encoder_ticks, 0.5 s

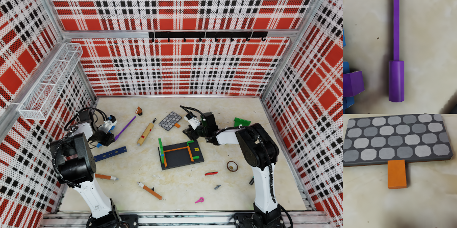R joints 25 125 68 17 -20 -12, 468 -35 31, 53 61 -59, 73 -68 -4, 47. L joints 21 107 69 -34 21 47, 396 391 55, 39 -22 -89, -49 -87 0, 39. Camera -121 64 886, 64 -1 -77, -1 -100 0
2328,3465,2825,2245,1819,1912,47,2291,3269,2837,1658,2283,2577,39

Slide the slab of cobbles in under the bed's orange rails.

2331,3473,2835,2312,1797,1900,48,2291,3269,2837,1658,2283,2577,39
